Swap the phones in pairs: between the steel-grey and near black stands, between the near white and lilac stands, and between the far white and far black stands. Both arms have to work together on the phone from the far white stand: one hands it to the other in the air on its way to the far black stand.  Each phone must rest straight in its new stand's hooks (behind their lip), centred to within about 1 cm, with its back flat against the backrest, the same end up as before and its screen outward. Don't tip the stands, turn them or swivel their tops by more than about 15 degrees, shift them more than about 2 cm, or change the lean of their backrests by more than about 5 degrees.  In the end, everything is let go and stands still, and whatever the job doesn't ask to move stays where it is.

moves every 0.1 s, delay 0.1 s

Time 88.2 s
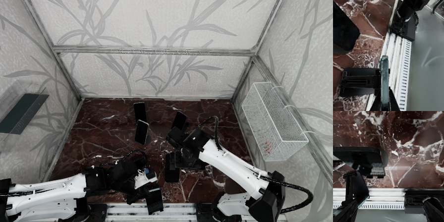C550 R524678317499600508600501499094 L487690290571569489522462410020

L500500500500500501540
L503494501500500498540
L505492501501500497540
L506491501501501496523
L506491501501500496507
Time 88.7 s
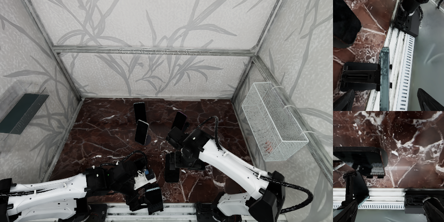C550 R524678317499600508600501499094 L485692290569572488524463410093

L505492502501500496500
L505492501500500497500
L504493501
L504494500
L494487501
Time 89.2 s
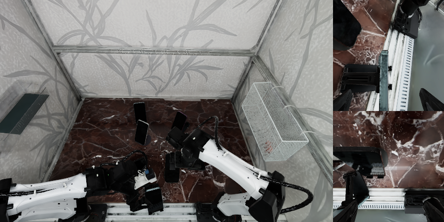C550 R524678317499600508600501499094 L486691290570570489523463410095

L484481502
L471472503
L461470502
L468484497499503504500
L478500492497504506500
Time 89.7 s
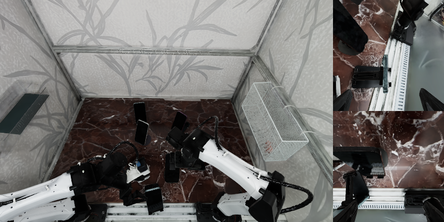C550 R524678317499600508600501499094 L480676295576565494524464410095

L486513489496505508500
L491514491496503507500
L494510493497502505500
L495508495498502504500
L496506497498501503500
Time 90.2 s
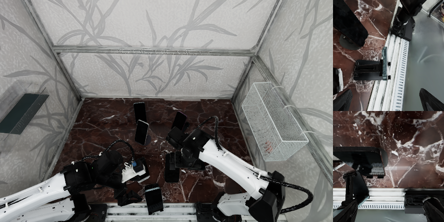C550 R524678317499600508600501499094 L477679293572568490523463410095

L497505498
L499502498
hold
hold
hold
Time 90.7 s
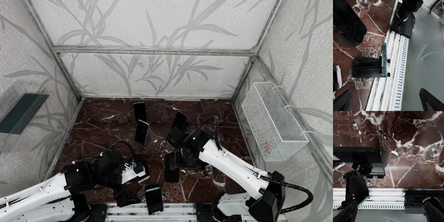C550 R524678317499600508600501499094 L476679292571569489523463410095

hold
hold
hold
hold
hold
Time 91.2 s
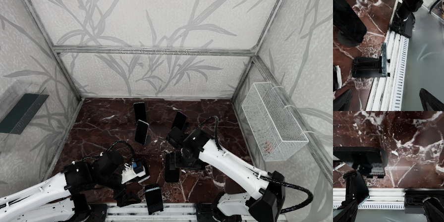C550 R524678317499600507600501499094 L476679292571569489523463410095

hold
hold
hold
hold
hold
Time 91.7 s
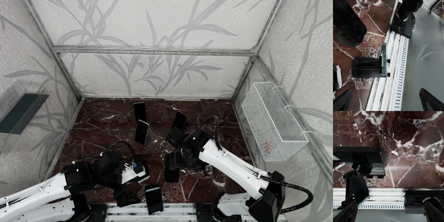C550 R524678317499600507600501499094 L476679292571569489523462410095

done
